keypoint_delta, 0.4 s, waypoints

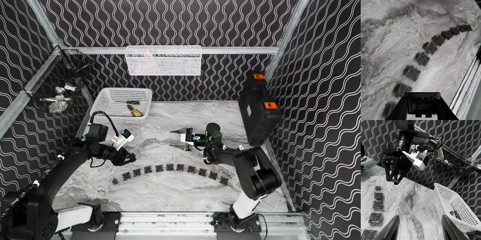R -36 660 424, -100 -1 6, 6 -47 88, 56. L -225 722 362, 67 72 16, 62 -43 -66, 37. Camera 879, 0 78 63, 100 0 0

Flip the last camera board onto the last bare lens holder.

R508497498499501497500496504 L482503472429561485434531488
